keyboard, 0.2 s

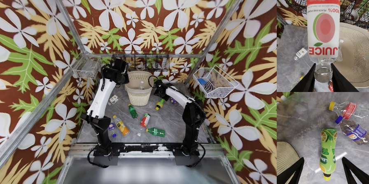R 237 686 492, 21 91 35, 84 2 -54, 93. L -113 459 482, 5 78 63, 98 -16 12, 38. Camera 797, 0 78 63, 100 0 0

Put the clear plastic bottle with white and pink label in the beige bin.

R> s1 L> d28 f6 e3 x38
